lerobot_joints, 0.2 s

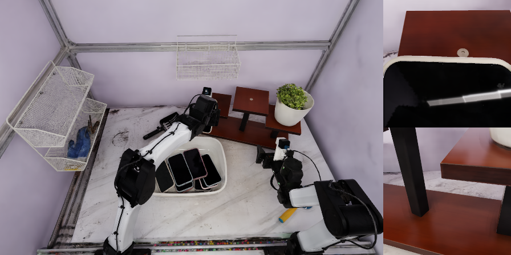R joints 2 89 17 64 0 3, 387 -284 125, 99 4 -16, 4 -100 -5, 89. L joints -37 123 111 -22 -17 -12, 518 -16 211, 81 -23 -54, -27 -96 1, 76. Camera -116 57 878, 64 -1 -77, -2 -100 0
{"right_j1.pos": 2.4, "right_j2.pos": 89.4, "right_j3.pos": 17.3, "right_j4.pos": 64.0, "right_j5.pos": -0.2, "right_j6.pos": 3.4, "right_grip.pos": 100, "left_j1.pos": -36.5, "left_j2.pos": 122.8, "left_j3.pos": 110.8, "left_j4.pos": -22.4, "left_j5.pos": -17.3, "left_j6.pos": -12.3, "left_grip.pos": 85}

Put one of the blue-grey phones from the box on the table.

{"right_j1.pos": 2.4, "right_j2.pos": 89.4, "right_j3.pos": 17.3, "right_j4.pos": 64.0, "right_j5.pos": -0.2, "right_j6.pos": 3.4, "right_grip.pos": 100, "left_j1.pos": -36.3, "left_j2.pos": 131.4, "left_j3.pos": 122.8, "left_j4.pos": -14.9, "left_j5.pos": -18.9, "left_j6.pos": -5.4, "left_grip.pos": 70}
